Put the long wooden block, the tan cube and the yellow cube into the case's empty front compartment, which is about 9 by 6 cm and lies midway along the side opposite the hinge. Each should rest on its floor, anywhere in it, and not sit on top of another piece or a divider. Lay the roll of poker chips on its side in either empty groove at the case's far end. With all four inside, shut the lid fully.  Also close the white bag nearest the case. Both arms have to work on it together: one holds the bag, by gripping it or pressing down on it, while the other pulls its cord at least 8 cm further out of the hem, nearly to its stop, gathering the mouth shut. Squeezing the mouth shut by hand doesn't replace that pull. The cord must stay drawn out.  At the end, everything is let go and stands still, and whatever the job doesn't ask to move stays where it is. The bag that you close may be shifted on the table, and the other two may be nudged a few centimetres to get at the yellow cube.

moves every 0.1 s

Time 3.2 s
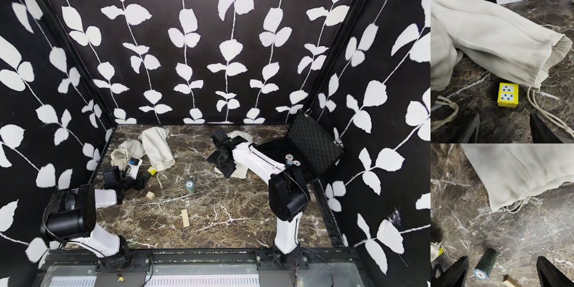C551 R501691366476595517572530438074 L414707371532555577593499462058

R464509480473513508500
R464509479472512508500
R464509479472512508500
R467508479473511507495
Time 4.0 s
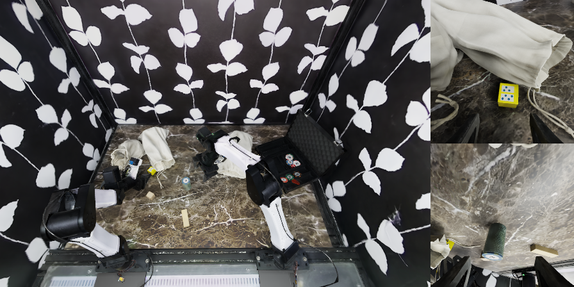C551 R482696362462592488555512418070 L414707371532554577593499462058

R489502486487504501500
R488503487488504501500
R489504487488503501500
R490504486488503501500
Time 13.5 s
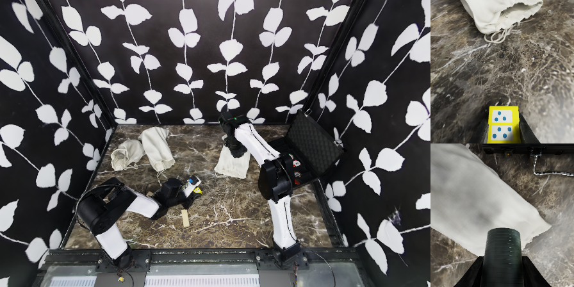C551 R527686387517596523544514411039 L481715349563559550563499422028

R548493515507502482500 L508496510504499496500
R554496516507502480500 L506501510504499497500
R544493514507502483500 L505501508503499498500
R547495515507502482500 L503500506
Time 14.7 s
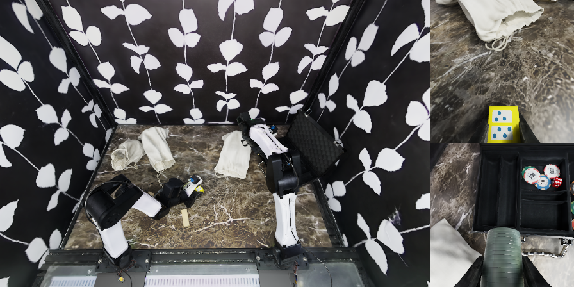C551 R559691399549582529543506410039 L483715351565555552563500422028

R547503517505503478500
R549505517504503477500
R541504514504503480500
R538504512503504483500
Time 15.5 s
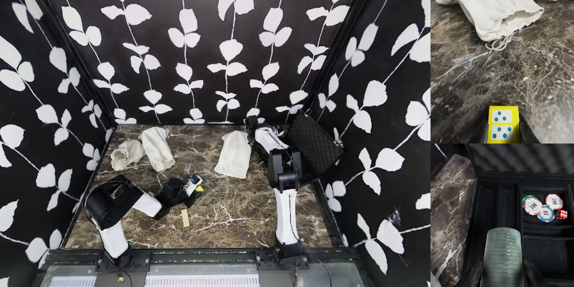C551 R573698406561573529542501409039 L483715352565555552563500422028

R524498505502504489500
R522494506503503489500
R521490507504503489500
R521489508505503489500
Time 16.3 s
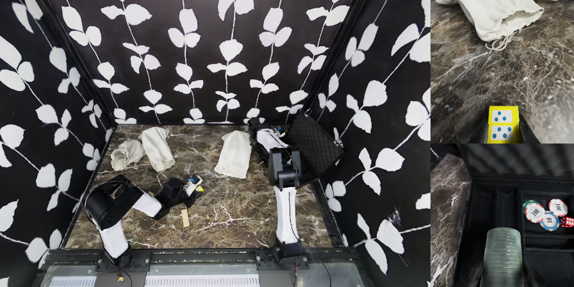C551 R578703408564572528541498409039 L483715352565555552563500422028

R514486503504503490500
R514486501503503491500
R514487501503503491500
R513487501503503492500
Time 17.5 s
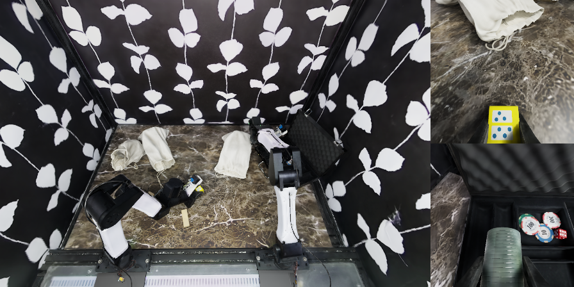C551 R582699409571565528539498408039 L483715352565555552563500422028

L500500500500500500514
L500500500500500500513
L500500500500500499509
L501497501
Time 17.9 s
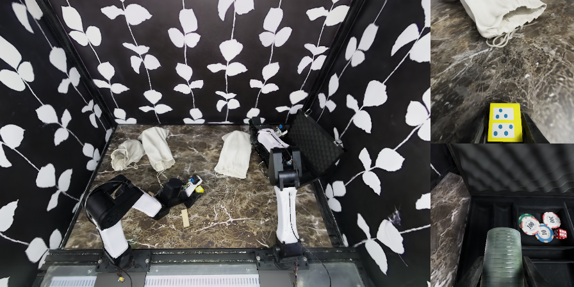C551 R582699409571565528539498408039 L482716351564557552564500423040

L501497501
L501497501
L500482501
L499468500
L498454500
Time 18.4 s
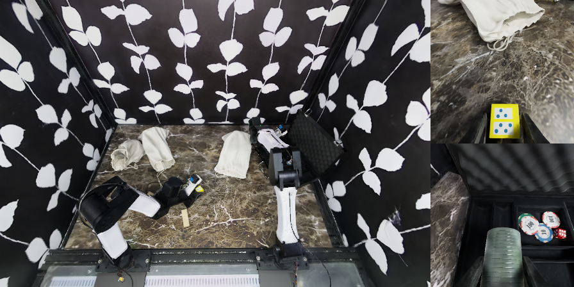C551 R582700409571565528539497408039 L482711351564555553564500423040

L499462500
L487473496496497502500
L473485491491493505500
L468486490490491505500
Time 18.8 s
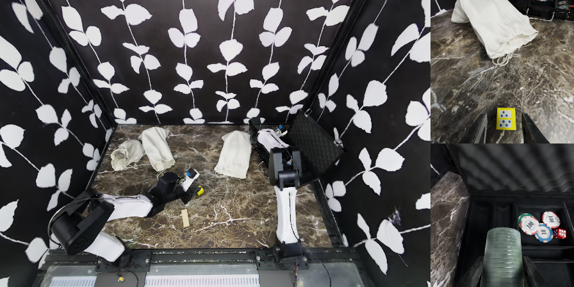C551 R582700409571565528539497408039 L481701351564554554565500424040

L460487491490488505500
L455496490487486506500
L450501488486485507500
L462505489488489506500
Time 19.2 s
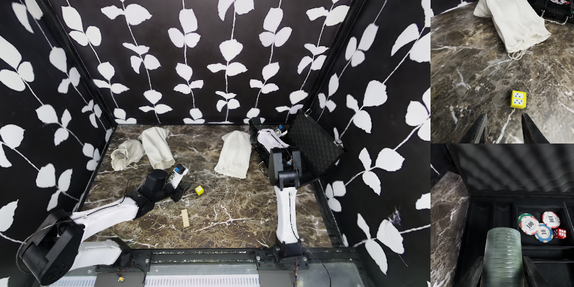C551 R582700409571565528539497408039 L468693350555559559575495434040

L462505487488490506500
L459505486487489507500
L452499486488486506500
L466497489491490504500
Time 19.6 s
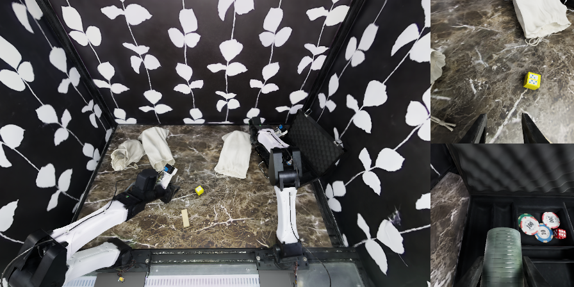C551 R582699409571565528539498408039 L457694347547567558582493443040

L466496489491490504500
L463495489490489505500
L455491489490487505500
L468491490492491503500
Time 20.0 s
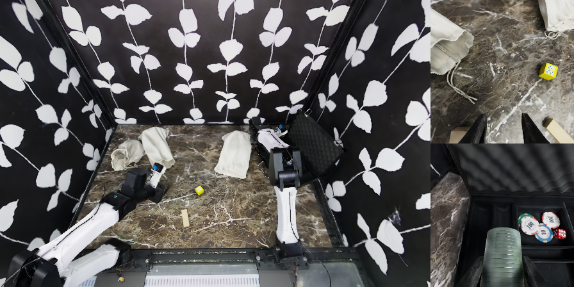C551 R582699409571565528539498408039 L444691345535573559590492456040

L468493488491492503500
L466495485489491504500
L458490485489489504500
L471490487493494503500
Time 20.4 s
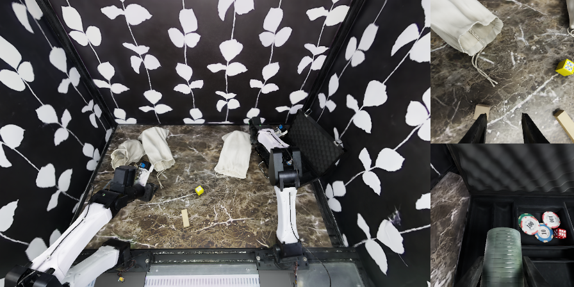C551 R582699409571565528539498408039 L432689343525578557595491470040

L472492485492495503500
L469494483490494503500
L461490483490491504500
L472491487493494503500
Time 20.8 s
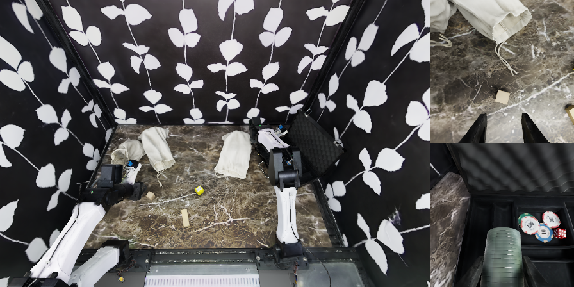C551 R582699409571565528539498408039 L422687341518582554598492480040

R502508499 L474492484492496503500
R503516499 L471492483490495503500
R504522499 L462489484489492503500
R503516502 L474492486492495502500
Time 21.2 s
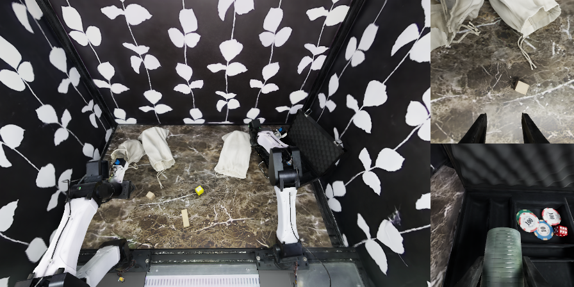C551 R582703407570566527539496408039 L409683339508587549600494494040

R503513504 L476494484491496502500
R503512505 L473493483490495502500
R502515503 L466490484490492502500
R502515502 L474492487492495502500
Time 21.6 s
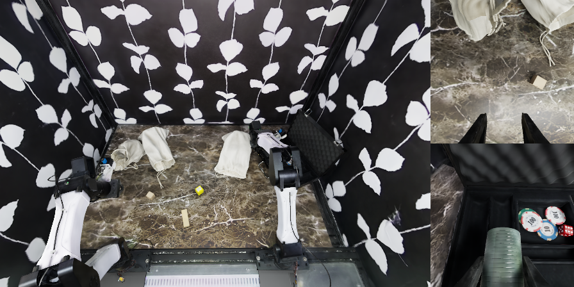C551 R582705408570565529539498408039 L399681336502590543600496505040

R502515502 L481494486493497502500
R502514503 L484495486493497502500
R502515502 L482493487493496502500
R502517501 L483494489494497502500
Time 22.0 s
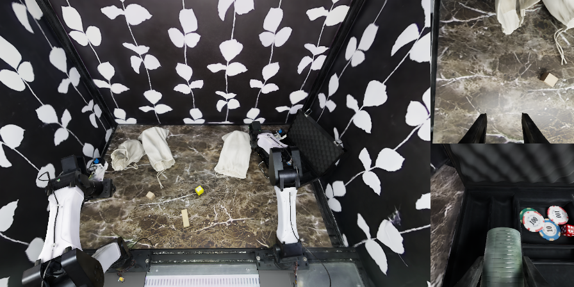C551 R582706408570565530539500408039 L393680334499592538599497511040

R502518500 L487495490495498502500
R502518500 L490496490495499501500
R502517501 L492496490495499501500
R502517501 L492495491496499501500
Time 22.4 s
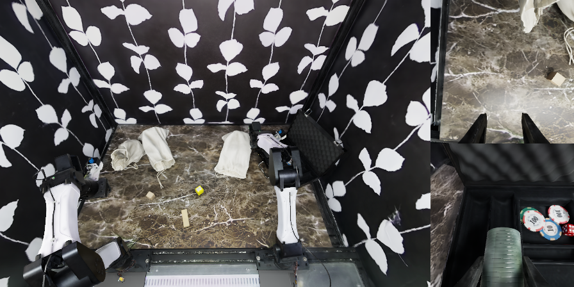C551 R582706408570565530539500408039 L389679333497594535599498514040

R502518500 L492495491496499501500
R502519500 L492495491496498501500
R502519500 L495496492497499501500
R502518500 L498497493497500501500
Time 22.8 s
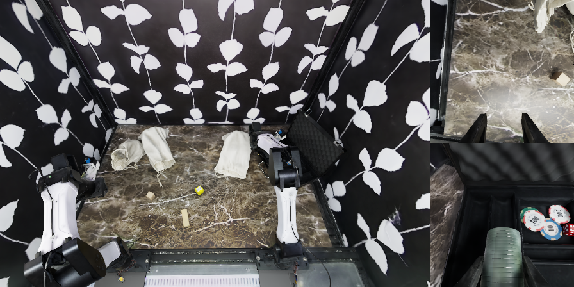C551 R582706408570565530539501408039 L387678332495594534599499517040

R502518500 L500498493
R502518500 L500497494
R502518500 L500497494
R502517499 L501497494
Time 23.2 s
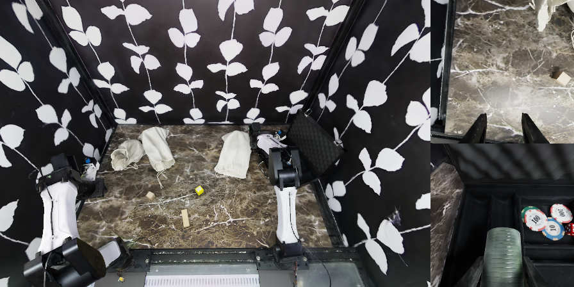C551 R582708409570565529539500408039 L387678332495594533599500516040

R502513499 L500498495
R501506500 L500499496
R500503500 L500499497
R500502500
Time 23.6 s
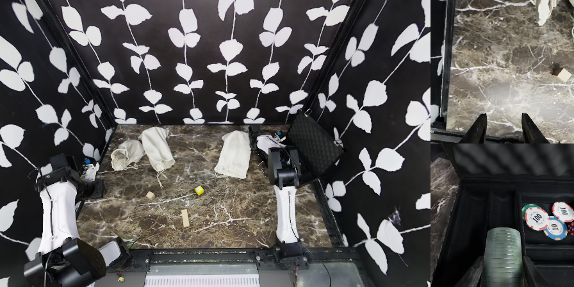C551 R583710408571565529539498408039 L387678331495595531599500516040

R500502500
R500502500
R500502500
R500502500
R500502500
R500502500
R500502500
R500502500
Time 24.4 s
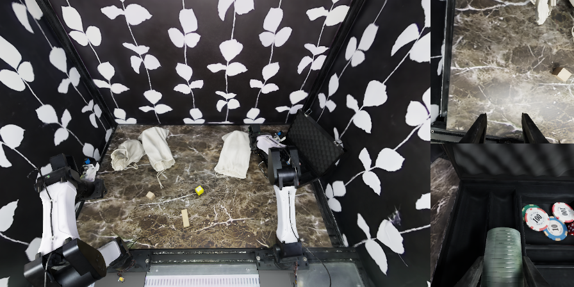C551 R583710409571564529539498408039 L387678330495595531599500516040

R500502499
R499502499
R499502499500500501514
R499502499500500501513
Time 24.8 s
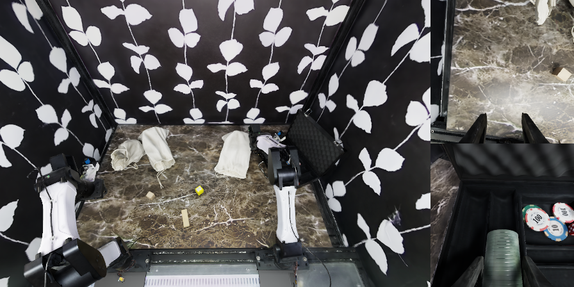C551 R583710409571564529539499408046 L387678330495595531599500516040

R499502499499500501509
R499502498
R499502498
R499502498
R496480496
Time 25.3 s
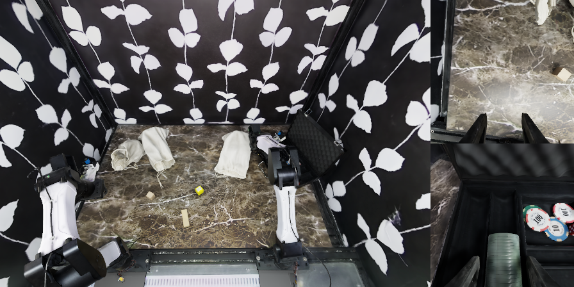C551 R583710409571564529539499408051 L387678330495595531599500516040

R493459494498499502500
R482457487498495504500
R471458481498492505500
R463463474498489506500
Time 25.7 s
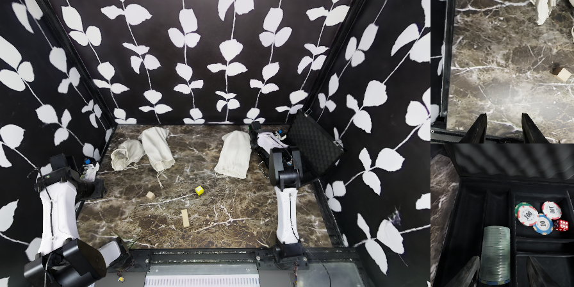C551 R579704405567569527542495409051 L387678330495595531599500516040

R468471481499490504500
R468478480498490504500
R469481479498489505500
R464481473497488505500
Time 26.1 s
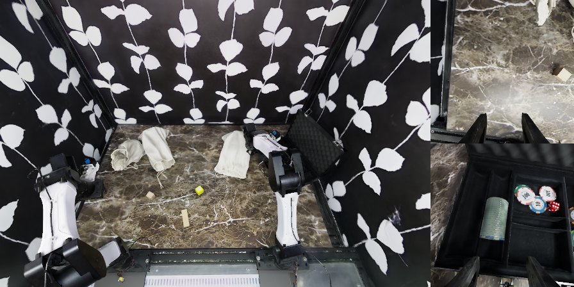C551 R570703397561574529550493414051 L387678331495595532599500516040

R470478480499490504500
R468476482500489505500
R468478479499489505500
R465480472497488506500
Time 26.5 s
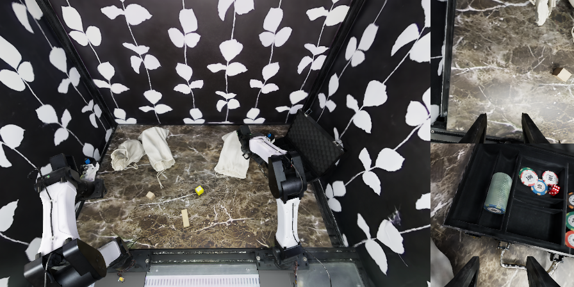C551 R560700391553578532559493419051 L387678331495595532599500516040

R471480479499490504500
R470480479499490505500
R469481477498489505500
R464482471497487506500
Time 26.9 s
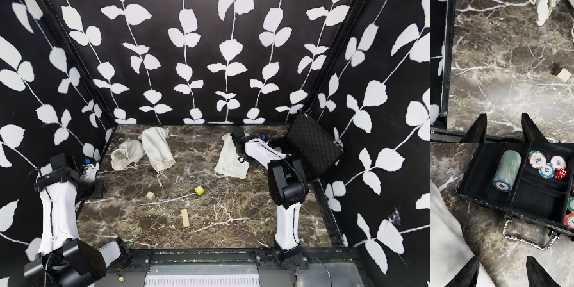C551 R550699385546582533566493426051 L387678331495595532599500516040

R471482477498489505500
R471482476498490505505
R471483476497490505505
R466483471496488506500
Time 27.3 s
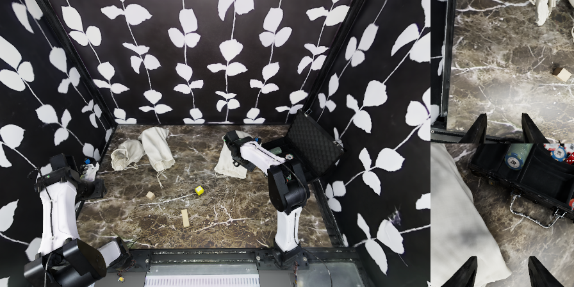C551 R542697379539586534573494432055 L387678331495595532599500516040

R472484475498490505500
R472484474498490505500
R472485473498490506500
R466486470497488506500
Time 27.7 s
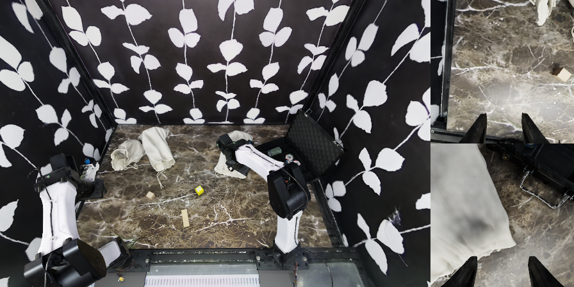C551 R531696371530590533581494441055 L387678331495595532599500516040

R473486475498490505500
R473487475497490505500
R473489474496489504500
R468489470495487504500
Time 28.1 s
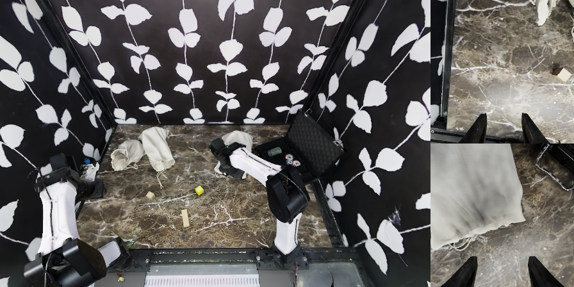C551 R522696364523592530587494450055 L387678331495595532599500516040

R462489468494484504500
R462489468494484504500
R463488471494484504500
R462490472494484504500
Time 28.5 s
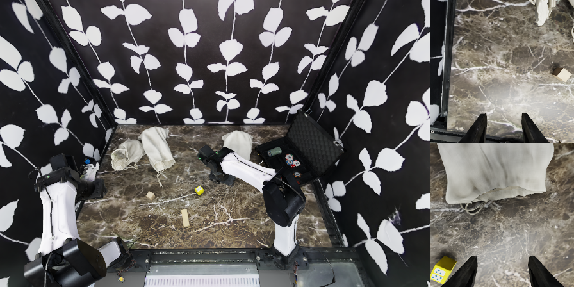C551 R512696355517595526592493462055 L387678331495595532599500516040

R462493471493483504500
R463497471492483503500
R463499470492483502500
R462499470492483502500
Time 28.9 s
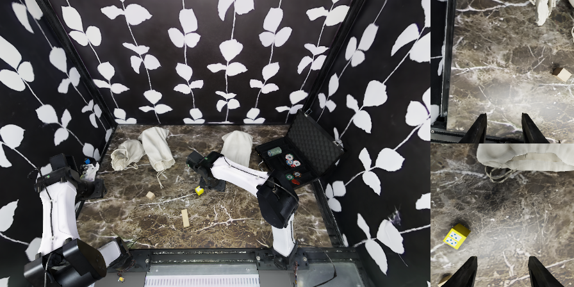C551 R498697346510598520598494480055 L387678331495595532599500516040

R463498470492483502500
R463498469492483503500
R464498469491483503500
R466498470492483503500
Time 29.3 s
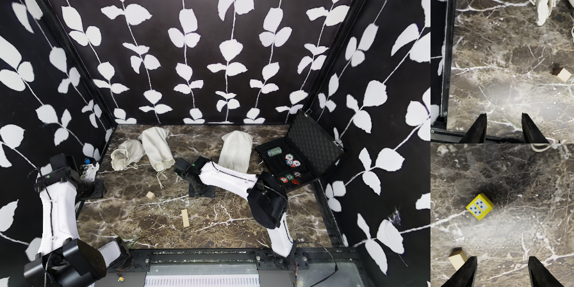C551 R486698337505599512600495495055 L387678331495595532599500516040

R465500470491482503505
R466501470491482502505
R470501473492483502500
R475502475494486502500
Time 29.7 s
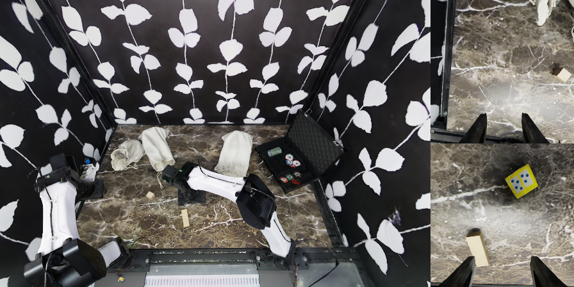C551 R476701329502600504599498511060 L387678331495595532599500516040

R481501478495489501500
R483500482497491501500
R485500486498493501500
R488499487499494500500
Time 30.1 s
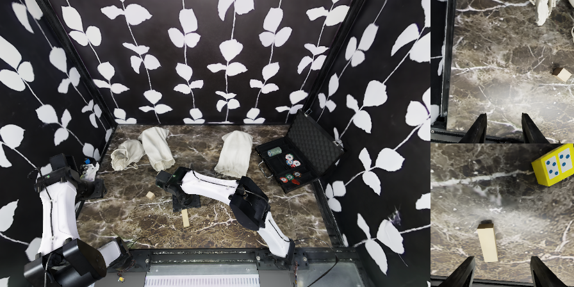C551 R472703325502600500599498517060 L387678331495595532599500516040

R490497489499495501500
R491496490499495501500
R492496490499495501500
R491497491500495501500
